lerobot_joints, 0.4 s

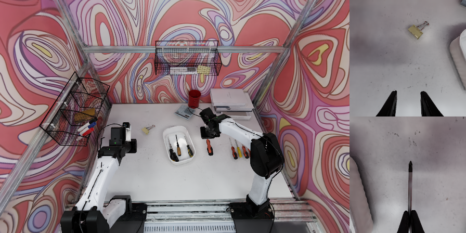R joints 28 109 83 -47 7 23, 385 -132 95, 31 0 -95, 5 -100 1, 4. L joints 0 61 46 -37 0 1, 296 296 164, 63 -1 -78, -1 -100 1, 31. Camera -129 68 898, 64 -1 -77, -1 -100 0
{"right_j1.pos": 27.7, "right_j2.pos": 109.0, "right_j3.pos": 82.8, "right_j4.pos": -47.4, "right_j5.pos": 7.4, "right_j6.pos": 22.9, "right_grip.pos": 4, "left_j1.pos": -0.3, "left_j2.pos": 60.9, "left_j3.pos": 46.2, "left_j4.pos": -36.7, "left_j5.pos": 0.4, "left_j6.pos": 0.9, "left_grip.pos": 33}

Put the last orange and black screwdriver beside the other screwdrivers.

{"right_j1.pos": 20.0, "right_j2.pos": 102.5, "right_j3.pos": 72.9, "right_j4.pos": -39.6, "right_j5.pos": 5.6, "right_j6.pos": 16.0, "right_grip.pos": 0, "left_j1.pos": -0.3, "left_j2.pos": 60.9, "left_j3.pos": 46.2, "left_j4.pos": -36.7, "left_j5.pos": 0.4, "left_j6.pos": 0.9, "left_grip.pos": 33}
